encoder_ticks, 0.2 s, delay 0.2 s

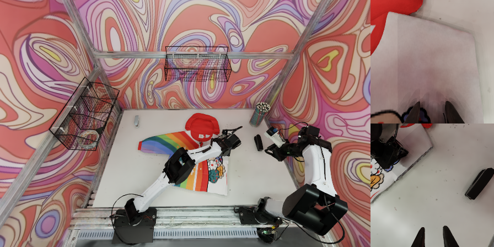R joints -31 74 66 -67 -31 -62, 261 -362 198, 46 33 -82, 57 -82 -2, 19. L joints -59 148 126 -42 -23 -39, 371 -164 31, 55 -14 -82, -24 -97 0, 26. Camera -126 66 878, 64 -1 -77, -1 -100 0
1699,2884,2799,1284,1692,1346,19,1376,3728,3481,1570,1785,1610,26

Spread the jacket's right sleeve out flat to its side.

1699,2884,2799,1284,1692,1346,20,1381,3732,3476,1572,1790,1615,26
